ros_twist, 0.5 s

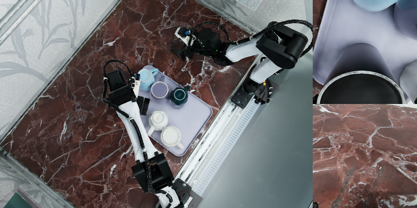R 379 -277 66, 88 7 -47, 13 -99 9, 94. L 361 75 106, 2 -13 -99, -92 -39 3, 94. Camera 167 168 1040, 12 -16 -98, -81 -58 -1

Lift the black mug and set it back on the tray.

right_twist: {linear: {x: 0.000, y: 0.000, z: 0.000}, angular: {x: 0.00, y: 0.00, z: 0.00}}
right_gripper: {position: 0.094}
left_twist: {linear: {x: -0.018, y: 0.009, z: -0.061}, angular: {x: 0.05, y: 0.09, z: 0.00}}
left_gripper: {position: 0.094}
